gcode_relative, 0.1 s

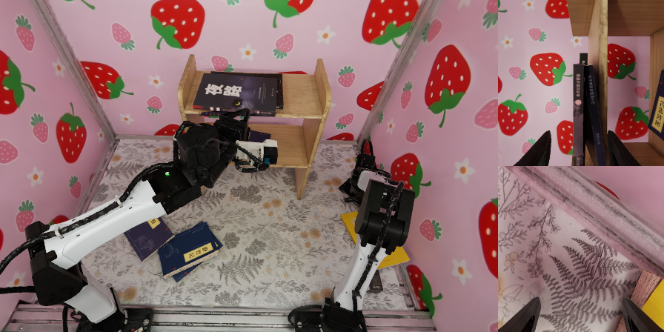R 423 -486 23, 26 -30 -92, -81 -59 -3, 83. L 360 -52 457, 90 -43 -2, -1 2 -100, 54. Camera -120 -62 872, 64 0 -77, 1 -100 1

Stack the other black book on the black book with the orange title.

T1 G91 G1 X-1.2 Y2.4 Z-5.6 A0.8 B0.8 C0.2 S83.7
T2 G91 G1 X0.0 Y0.0 Z0.0 A0.0 B0.0 C0.0 S54.0
